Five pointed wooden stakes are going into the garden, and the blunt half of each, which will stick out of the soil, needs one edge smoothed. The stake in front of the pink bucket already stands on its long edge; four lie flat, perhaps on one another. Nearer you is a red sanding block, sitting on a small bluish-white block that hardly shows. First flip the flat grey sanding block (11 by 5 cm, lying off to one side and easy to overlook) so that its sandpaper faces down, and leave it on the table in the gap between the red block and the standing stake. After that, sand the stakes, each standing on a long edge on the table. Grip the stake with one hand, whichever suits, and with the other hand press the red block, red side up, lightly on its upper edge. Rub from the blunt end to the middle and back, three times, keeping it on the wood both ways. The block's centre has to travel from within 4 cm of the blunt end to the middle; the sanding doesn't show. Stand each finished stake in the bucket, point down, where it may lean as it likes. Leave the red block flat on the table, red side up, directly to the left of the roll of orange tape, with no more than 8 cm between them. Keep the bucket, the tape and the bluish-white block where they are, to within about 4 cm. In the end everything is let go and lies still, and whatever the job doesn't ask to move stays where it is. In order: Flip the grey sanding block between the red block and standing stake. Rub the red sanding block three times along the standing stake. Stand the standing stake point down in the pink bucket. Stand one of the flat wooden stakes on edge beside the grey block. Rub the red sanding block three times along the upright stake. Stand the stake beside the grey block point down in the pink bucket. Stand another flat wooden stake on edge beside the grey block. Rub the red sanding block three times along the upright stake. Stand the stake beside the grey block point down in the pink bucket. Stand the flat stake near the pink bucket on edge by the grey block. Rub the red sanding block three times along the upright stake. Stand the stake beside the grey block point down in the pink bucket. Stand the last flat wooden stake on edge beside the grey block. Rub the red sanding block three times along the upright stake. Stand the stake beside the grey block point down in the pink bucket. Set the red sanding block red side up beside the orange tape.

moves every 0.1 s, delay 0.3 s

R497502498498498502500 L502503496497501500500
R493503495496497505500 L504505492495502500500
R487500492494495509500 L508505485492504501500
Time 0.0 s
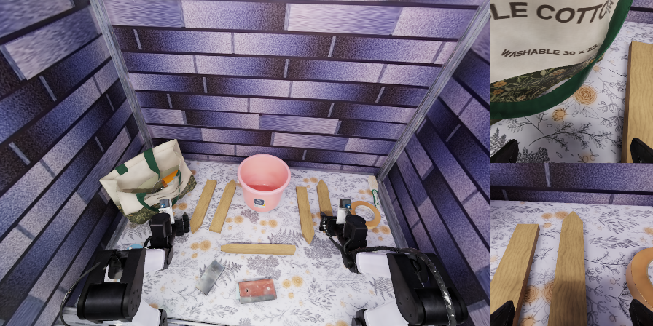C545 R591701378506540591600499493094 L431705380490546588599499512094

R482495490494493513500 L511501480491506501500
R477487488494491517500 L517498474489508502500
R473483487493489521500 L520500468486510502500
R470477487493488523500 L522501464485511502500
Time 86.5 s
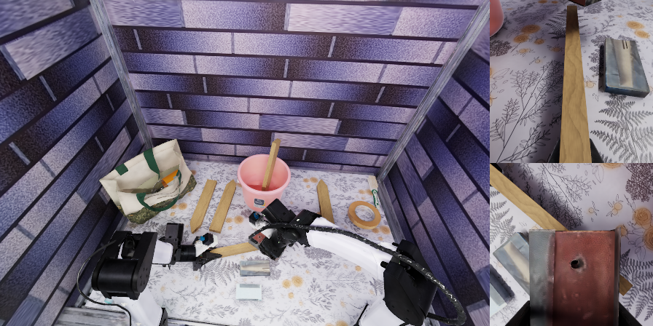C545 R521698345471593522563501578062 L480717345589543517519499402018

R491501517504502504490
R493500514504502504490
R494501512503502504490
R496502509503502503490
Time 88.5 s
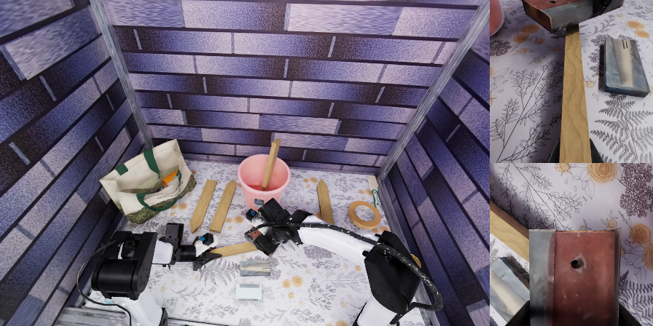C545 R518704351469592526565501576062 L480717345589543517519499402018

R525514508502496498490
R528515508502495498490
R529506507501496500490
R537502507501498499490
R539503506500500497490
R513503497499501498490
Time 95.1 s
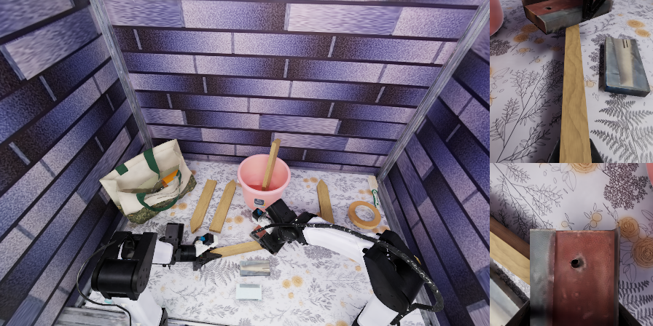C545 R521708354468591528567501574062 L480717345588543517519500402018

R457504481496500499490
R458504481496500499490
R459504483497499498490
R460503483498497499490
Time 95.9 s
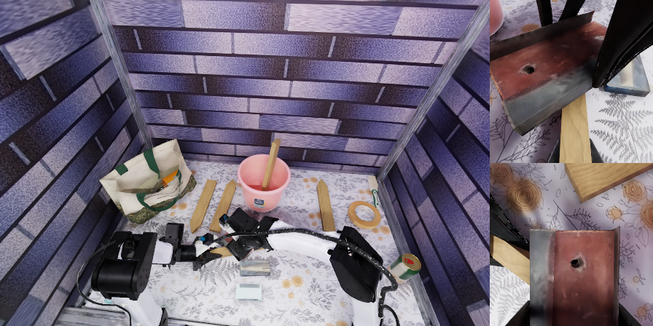C545 R494708348468590528566500576062 L480717345588543517519500402018

R551504505499498493490
R556504505498498494490
R556504505498497494490
R554504503498496495490
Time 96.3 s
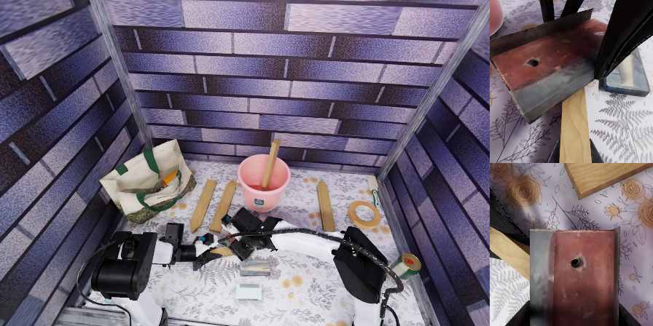C545 R498708349466590527564501577062 L480717345588543517519500402018

R552504502498496495490
R552504501498495495490
R551504501498495495490
R549503500498496495490
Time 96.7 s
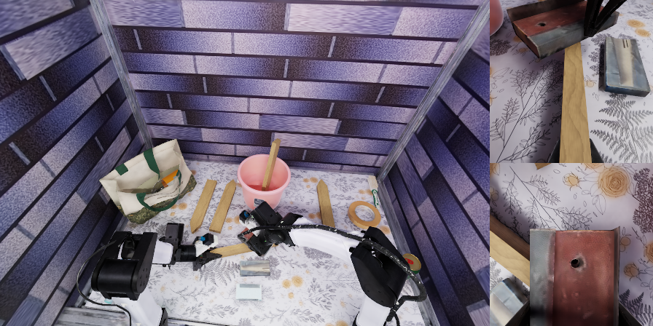C545 R514708353467590527565501576062 L480717345588543517519500402018

R547503498498497495490
R533502491496498495490
R520501484494498496490
R508478487496498497490
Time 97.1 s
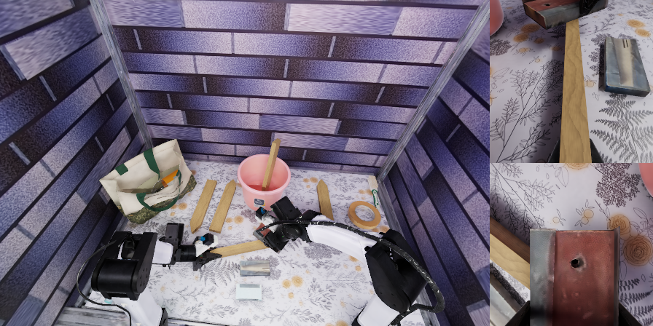C545 R528708356468591527566501576062 L480717345588543517519500402018

R504455491498497498490
R502456494
R499464498502498501490
R502483494
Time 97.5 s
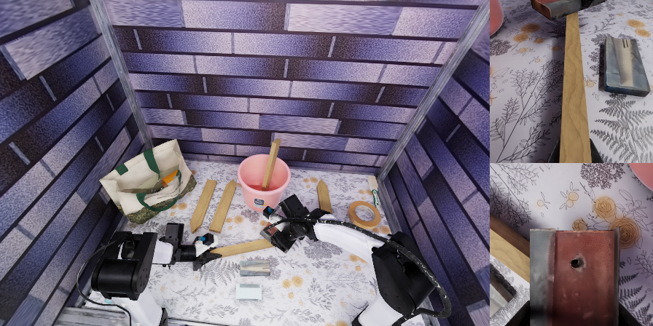C545 R533707356470592525566501575062 L480717345588543517519500402018

R503493492
R501492495
R500491497
R500491498
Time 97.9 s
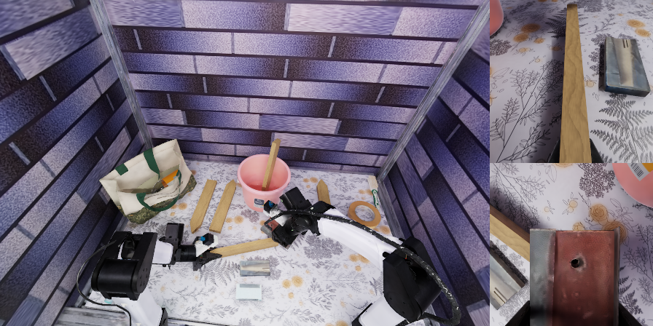C545 R533699356470592525566501575062 L480717345588543517519500402018

R499491500502498501490
R498492501502498501490
R498495502
R499499501
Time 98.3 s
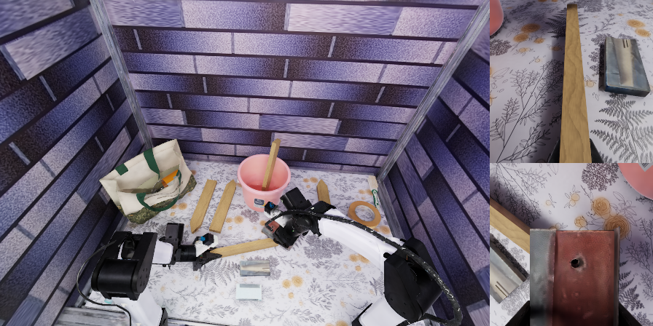C545 R534698354471593524566502575062 L480717345588543517519500402018

hold
hold
hold
hold
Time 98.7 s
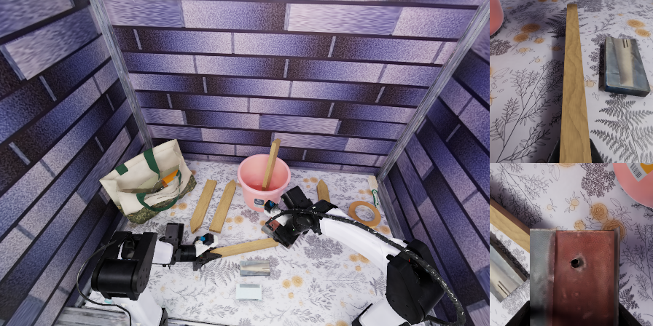C545 R534696355470592525565500576062 L480717345588543517519500402018

R501502494500498500490 L500500500
R503502489500495500490 L500499499
R508503477500491500490 L500498498499500500514
R512506466499487500490 L501497498
R515509458499484500490 L500495497498500500524
R516510456499482501490 L507480498501503492513
R514511460499484500490 L506479499502503492507
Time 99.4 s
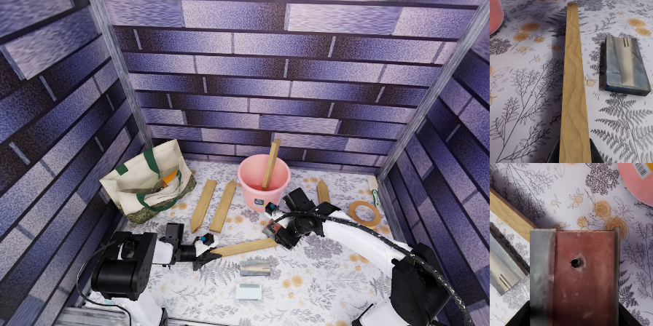C545 R535696352469592525561499579062 L479719345586547518521499402024

R513517461499483500490 L507476501502503492514
R513522461499482501490 L509473501502503492514
R511523466499484501490 L509472503503503491508
R508527471500486501490 L514469507502502494500
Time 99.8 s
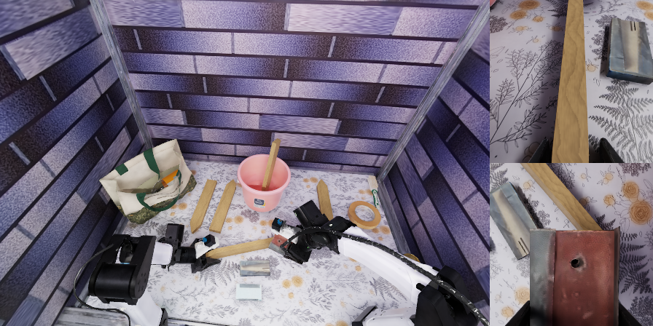C545 R540697340465591521548498588062 L478720343583553518523496403045

R505531477502487502490 L519467509501502496500
R505538480501489502490 L528466512500502501500
R504539485500491502490 L535465514500503503500
R500532492500494502490 L544466515500504506505
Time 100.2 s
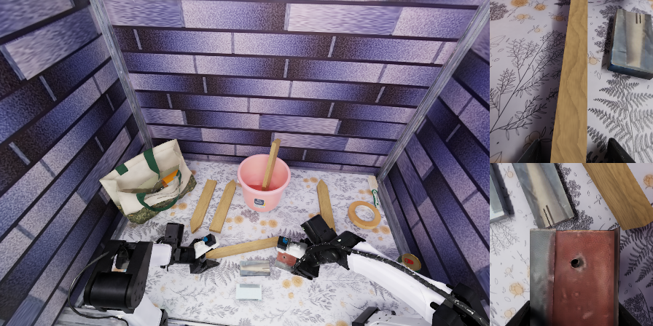C545 R544704329463591516535498594062 L476720343577560519527495404055

R498527495499497502490 L549467516499503508505
R499521497498499501490 L552468515498503509505
R500517495 L554471514496503509500
R500512495497499500490 L554479512493503509500
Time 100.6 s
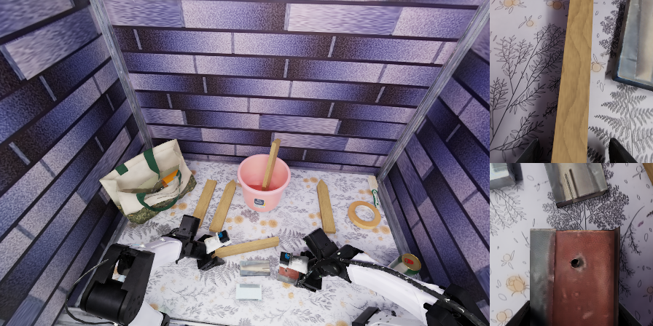C545 R546715324462592513527498596062 L482719344562577515528497404059

R501511493496499500490 L555485509492503509500
R501509493496499500490 L556489507491502509500
R502508493496500500490 L558492506490502509500
R502508493496500500490 L560496506490502507500
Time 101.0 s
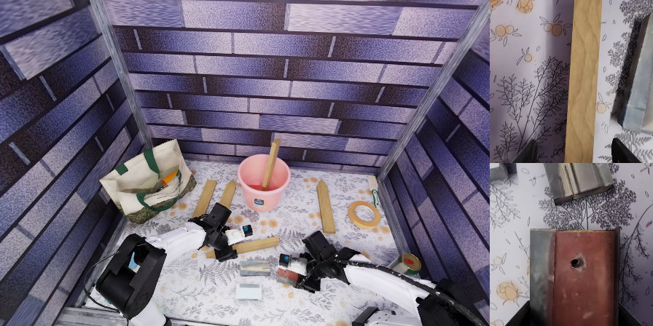C545 R546718324461591513527498596062 L493715349539591514526503403062

R502508493496500500490 L560499504489501506500
R502508493496500499490 L557500502489501502500
R503508492496500499490 L554500500489501499500
R504505491495500499514 L549498498491501493500
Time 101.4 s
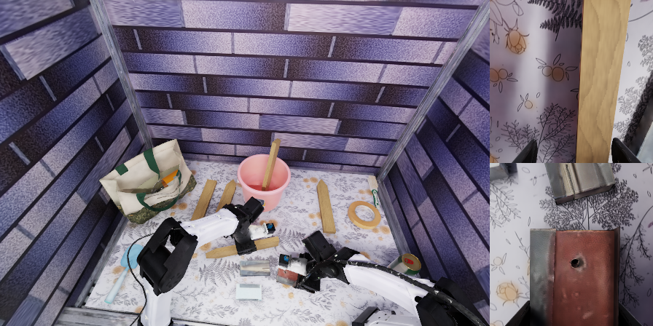C545 R546718324461591513526498596062 L506717353515598511523507403062

R504500491495500498500 L547496498492501489500
R504490493496500498524 L540494494492501486500
R504482493497500498513 L537493493492501483500
R502482497498500499507 L534493491492500483500
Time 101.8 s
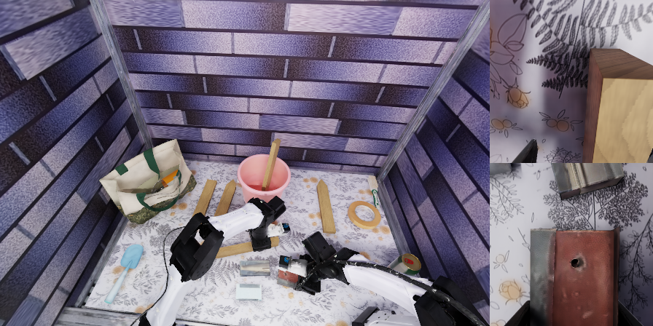C545 R547719323462592510526500596068 L515719357500600509520509402062

R501480498 L534493492492500482500
R502484498 L535493493492501482500
R502483498499500499500 L536493493493501481500
R501484499 L534494493493501482500
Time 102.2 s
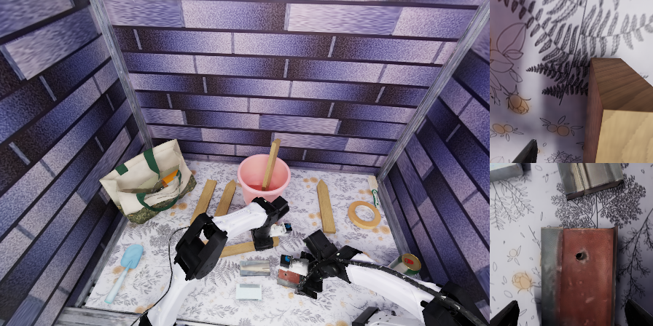C545 R547715321462592508526502596086 L516720357497600509520509403062

R500486500501500500500 L529497490492501484500
R499487501 L525497488492501486500
R499487503501500500500 L521498488492502488500
R498486504502500501500 L515499488492502491500
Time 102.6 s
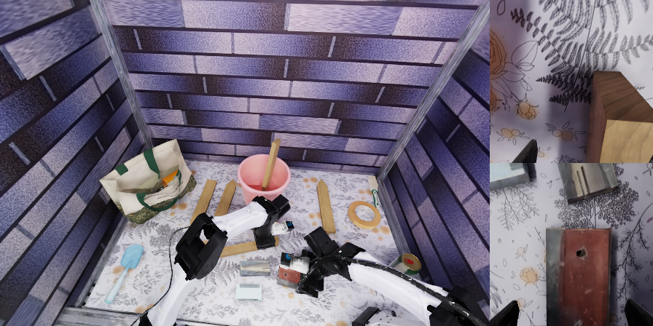C545 R547712321462592508526503596087 L519718358502600510521509403062

R498487503 L511499489493501493500
R499490502 L508499491494501495500
R499492502 L505500493496501497500
R500493501 L502500496497501498500
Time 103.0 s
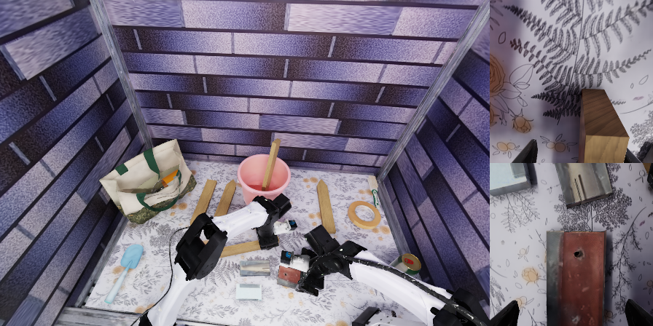C545 R547709322462592509526502596087 L523718357509599506521504402062

R500493501 L500501497
R499494501
R499493502 L498501499
R499494502 L498501500
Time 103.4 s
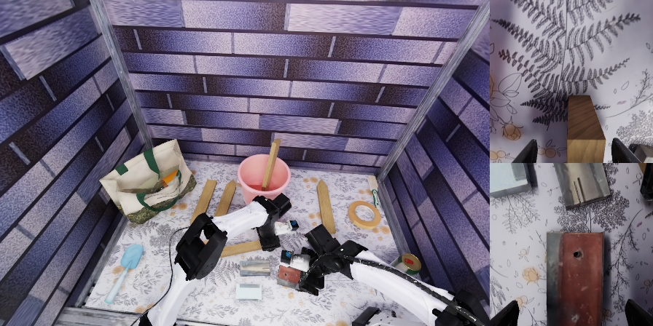C545 R547709322462592509526502596087 L525718355513599502521499402062

R500497501 L498501500
L498501500
L498501500
L498501500
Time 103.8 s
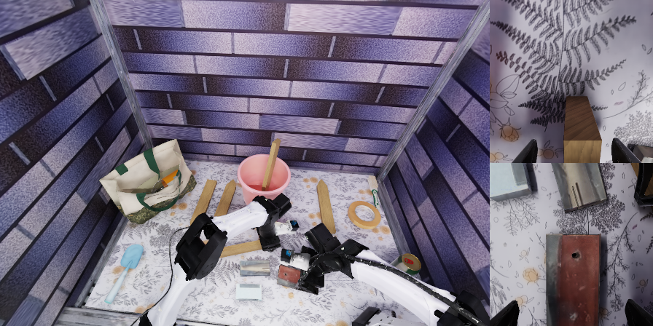C545 R546707323461592510526501596087 L525718355514599502521499402062

L498501500
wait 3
R502500501500501500500
R503500501500502500500
R507499503500505499500 L499500501500500501460
R509498504500506499500 L499500501500499501460
R513498506499509499500 L499496500501499500460
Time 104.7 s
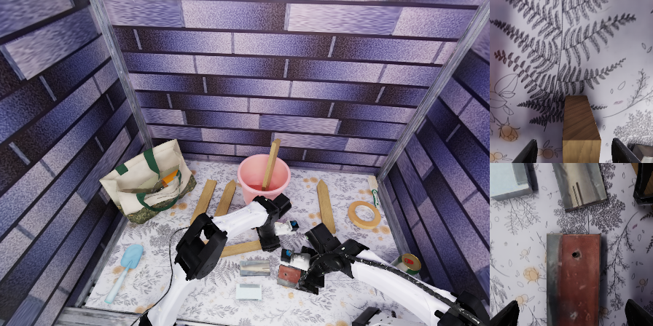C545 R547707323461592509526501596087 L525718355514599501520499402062

R516497508499511499500 L500491500502498499477
R518496510499513499500 L499480499503497496484
R518495511499513499500 L498468498504496494484
R517495511500513499500 L496454499506494491483
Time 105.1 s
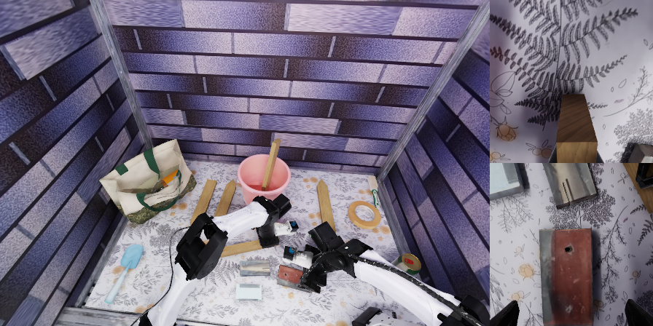C545 R549706324462592512531501595087 L525718354512599501520498402018

R515495510500512499500 L498440501509493488490
R512496508500510499500 L500439503509493488490
R512496508500510499500 L499440506509493487490
R512496508500510499500 L497444509509492486490
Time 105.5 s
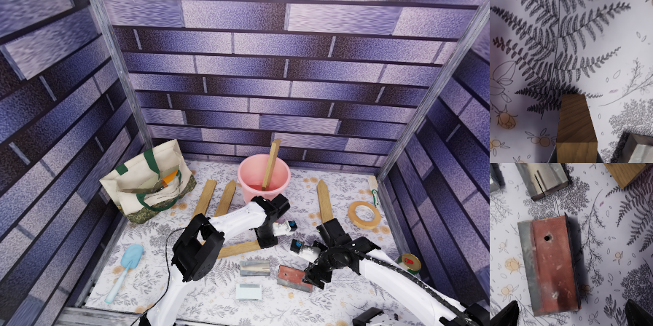C545 R554705327463592516543501590087 L523714353514599503522499402018

R513496509500510499500 L495444510509492486490
R513496510500510499500 L494441512510491484490
R512496510500510499500 L496439515511491483490
R512496510500511500500 L497439516511491482490
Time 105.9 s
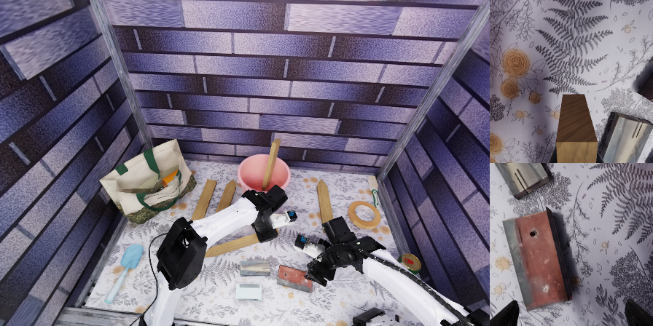C545 R558704329465592519550501586087 L523700354523597511527505404018

R509497507500508500500 L499454512508494485490
R509497509500508499500 L500453513509494485490
R508497512500508499500 L500448515510493484490
R510497515501510499500 L499439518512492481490
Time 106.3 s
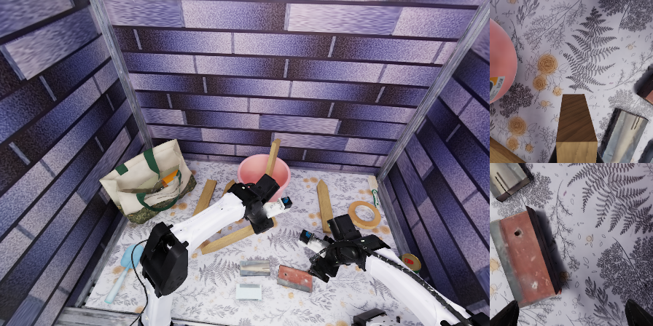C545 R561703332466591523558501582087 L520687358532592521535509407018

R508499512500508499500 L500444515511494483490
R508500514500508499496 L501439517513494482490
R508500518500509500500 L502436518513494481490
R509499522501511500500 L501430520515493480490
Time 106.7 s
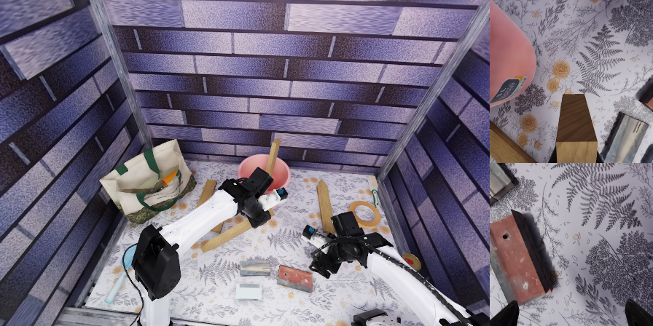C545 R564701334468591525563500578087 L518679362538589527542510410018

R506499517501508500500 L501437517513494482490
R506499518502508500500 L500434516514494481490
R507500521502509500500 L500431516515494480490
R509500525501511499500 L498426519516492479490
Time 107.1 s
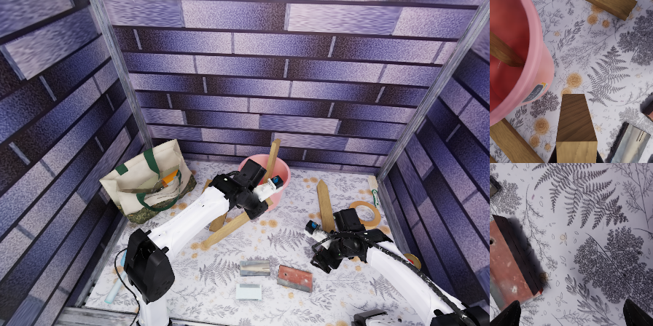C545 R566701338470592526568501573084 L517670367544583535548511413018

R506500520501508499500 L500433515515494482490
R506499521502508499500 L499430515515494481490
R507500521501509500500 L498428515516494481490
R509500524501511500500 L495422518517493479490
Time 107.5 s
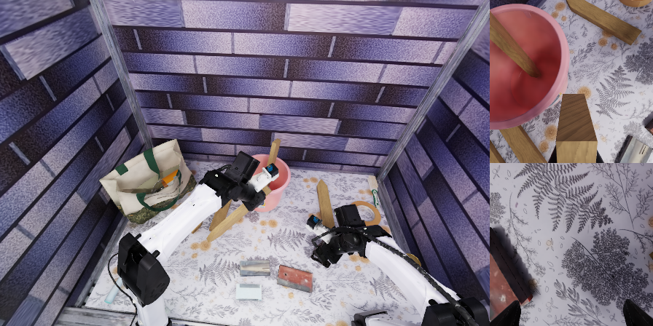C545 R568701343472592528573501569084 L516660371549576543555511417018

R507500520501509500500 L496430514516494481490
R507500519501509499500 L496427513516494481490
R508500521501509499500 L496424512517494480490
R509501525501511499500 L494418516518493479490
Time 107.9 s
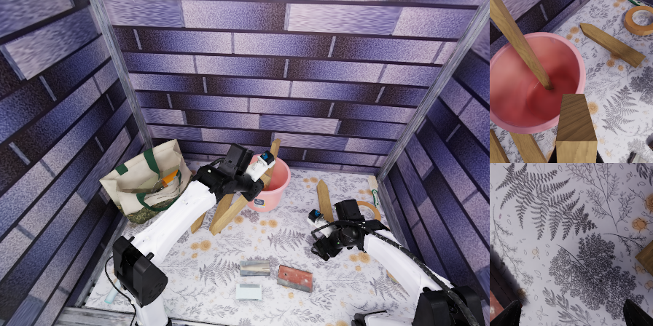C545 R570701348473592530577501564084 L515651376553568551561511422018

R510501526501511499500 L492415517519492478490
R508501519501509499500 L494428512517495482490
R508501519501509499500 L494430511517494482490
R508501520501509500500 L493430512516494482490
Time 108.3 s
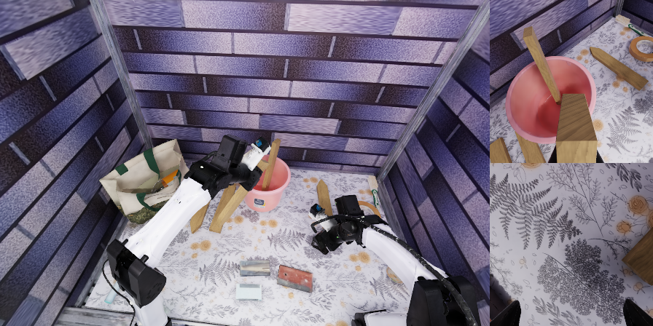C545 R571701352476592532581501558084 L514639381556557560568510427018

R510501524501511500500 L491422514518493480490
R510501526501511499500 L490416518520492479490
R510501526502511499500 L491421519519491479490
R508501520502509499500 L494441515515494484490
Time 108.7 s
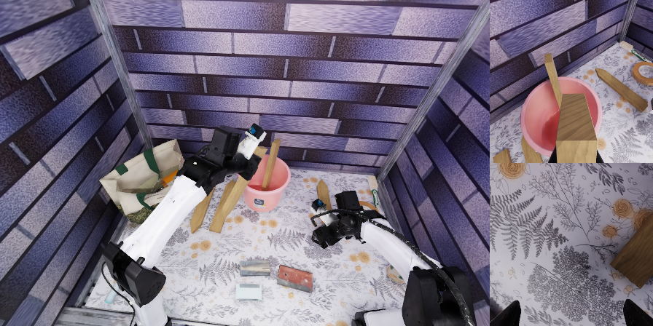C545 R573701357478592533585501553084 L512627385558546567572507431018

R509502519501510499500 L494444517515494483490
R510502521501511499500 L493442520516494482490
R510502524501511499500 L492436522518493481490
R511503526501512499500 L493434527521494478490
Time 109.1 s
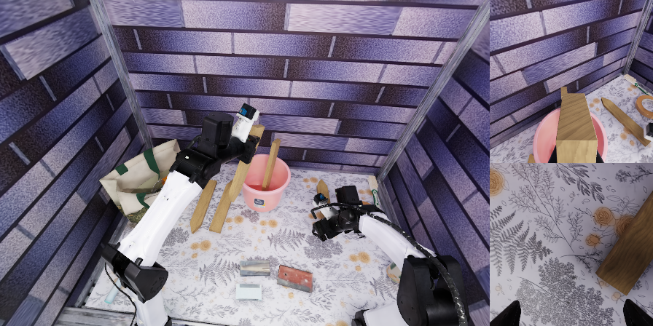C545 R575701363481592535589501546084 L511613389559531574577504437018

R512503527501513500500 L493435530523494476490
R510503522501511500500 L494444523520496479490
R511504522501511499495 L495454527519497480490
R511504522501512499495 L496459530519498480490
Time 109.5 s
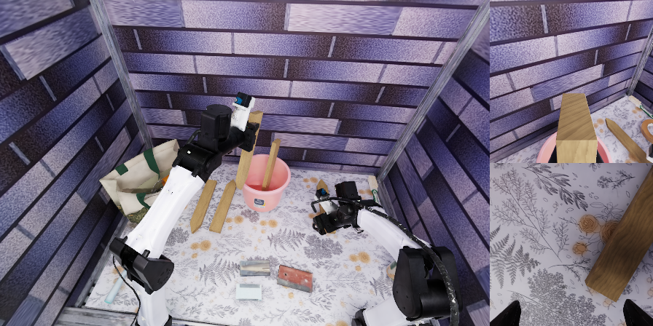C545 R578701368484592536592501539084 L511605398558518580581499441018

R510504520501511499500 L496459524518498482490
R511505522501512499500 L496466524517499484490
R512506523501513499500 L497470522516499485490
R514506527501514499500 L497467518516500486490
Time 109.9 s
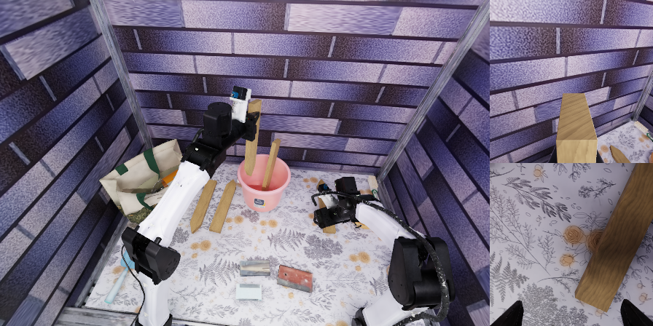C545 R580702374487592538595501531079 L511603409556505583583493445018

R515507528501515499500 L496468514515499487490
R515507528501516499500 L495466505513500490490
R514507528501516499500 L494462497512500491490
R514507527501516499500 L493458493512500492490
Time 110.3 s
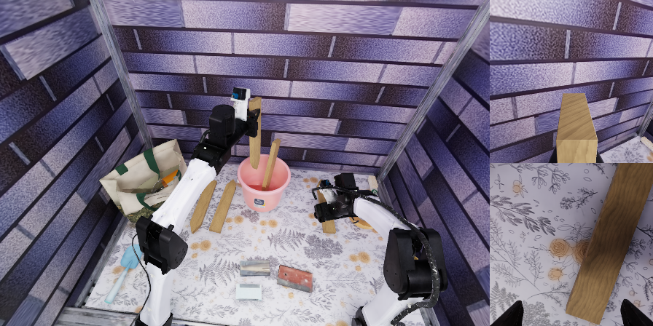C545 R583703380491592539598501521079 L513608419554498584584489446018

R515507527501516499500 L493458492512500492490
R515507527501515499500 L493461492512500493490
R515508527501515499500 L493464493511500493490
R514511524501514499500 L493464493511500493490
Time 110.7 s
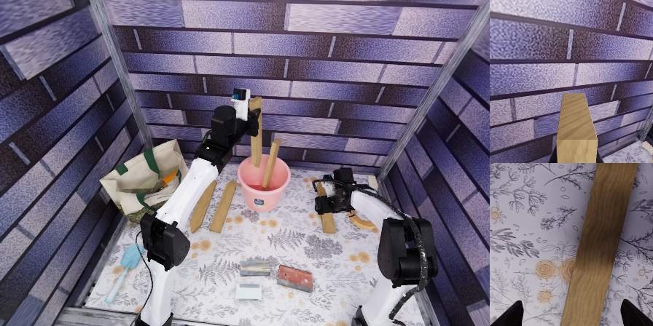C545 R585704387495592540600502509079 L513608422554496584583487446018

R513513521501513499500 L494466493511500494490
R511515517500510499500 L495473493510500495490
R510514516501509498500 L496482494508501496490
R508512512501506498500 L497498496506501496490
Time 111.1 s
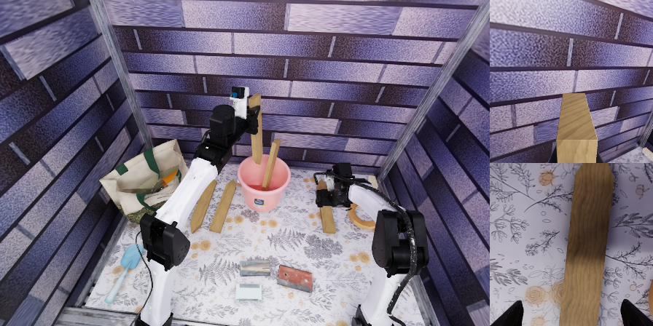C545 R588705394499591541600502498079 L513605422553492584583487446018

R506511508501505498500 L497512498504501497490
R505508506501504499500 L497521498503501497490
R505507506501504499500 L497519496504501497490
R505507505501503499500 L496504492506502496490
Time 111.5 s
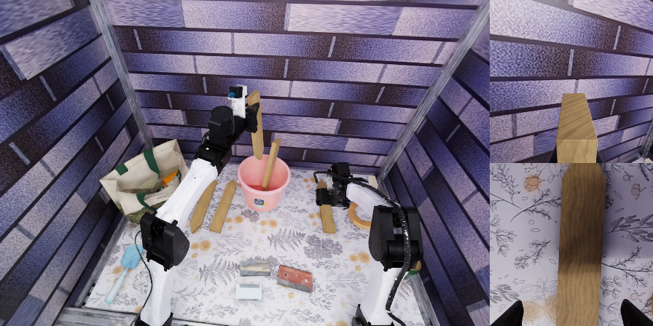C545 R590708397501592540600502493079 L512606423553487584583487446018

R505507505501503498500 L495500491507502496490
R505507505500503498500 L495499491507502496490
R505508504500503498500 L496502491506502496490
R504507504500503499500 L497510493504501497490
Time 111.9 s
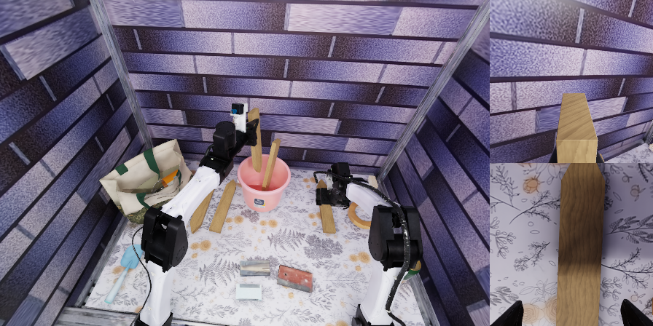C545 R590708397501591540600502492079 L512623426553492585583484447018

R503503503 L498514494504501497490
R502500502 L498511495504501497490
R501500502 L498515496504501497490
R501501502501500500500 L497520498503501497490
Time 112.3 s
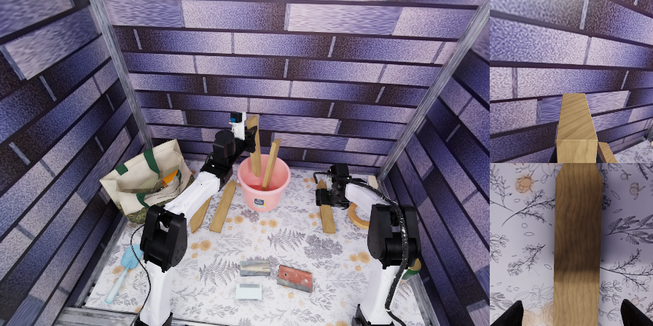C545 R591710398503592540600501491079 L512631427553492585583483447018

L498518498503501498490
R500506502 L499525500501502498490
R499510501501499500500 L500530501
R499511500 L501528500
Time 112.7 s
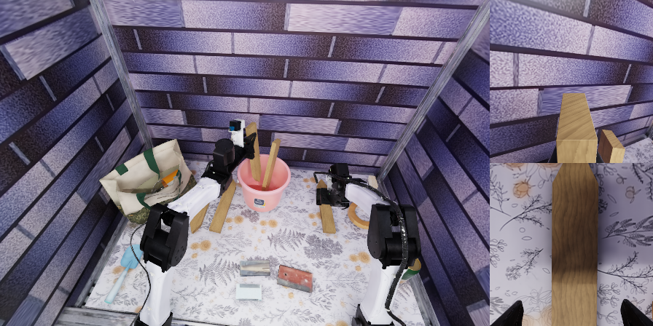C545 R591710399504591541599501489079 L511639427552491585583482447018

R499514498 L501533502498501499490
R499518496 L500529501497501499490
R499519495 L500523501
R499519493 L499522501498501499490
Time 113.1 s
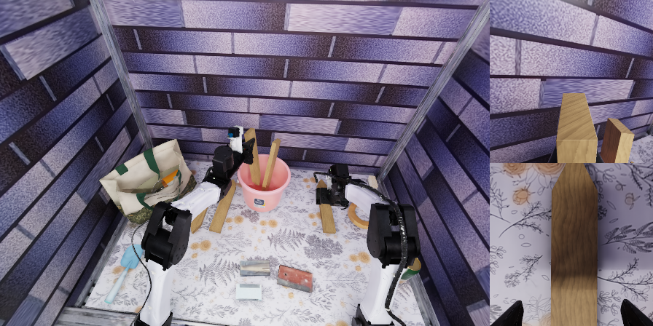C545 R592711401504590543599501489079 L510646427553490584582481447018

R499516494 L498522502498501498490
R499515494497499500500 L498522502497502499490
R499514494 L499521501498502499490
R499513493497499500500 L499519501498502499490
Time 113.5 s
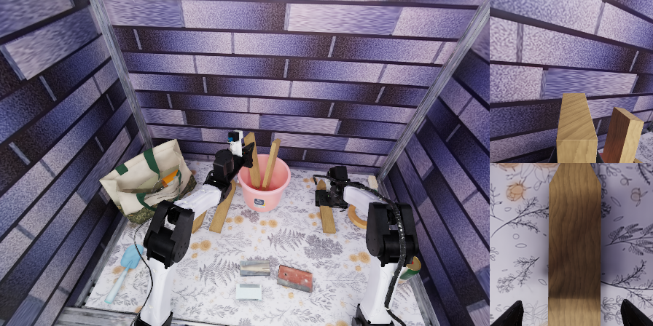C545 R592714400504590543599501489079 L510651428552491585582479447018

R499510493 L499518501498501499490
R499510492 L499517501497501499490
R499509492497499500500 L499516501
R499508492497499500500 L499516501
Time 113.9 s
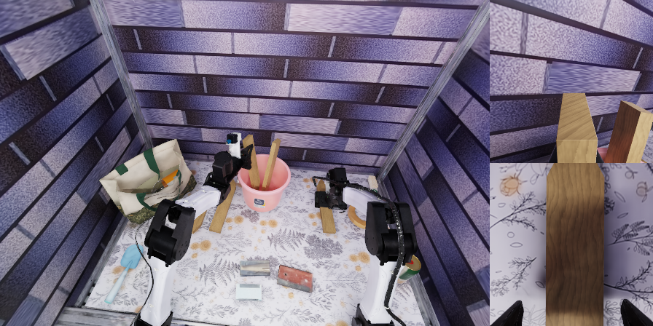C545 R592717400504590543599501489079 L509654429552492585582477447018

R499507493 L499515500
R499507493497499500500 L500514499
R499507493497499500500 L501512498
R499507493 L502511498
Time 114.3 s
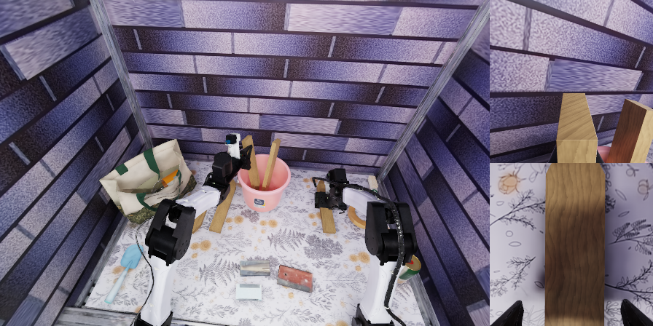C545 R592717400504590543599501489079 L508656430552493585582475448018

R499506494 L502511498
R499504496 L502511498
R499502498 L501510499
R499501498 L501507500
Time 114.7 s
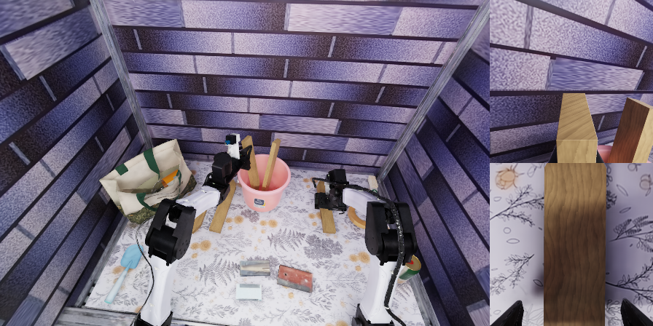C545 R592718399504591542599501489079 L508656430552493585582475448018

L501503500
hold
L500498499
hold
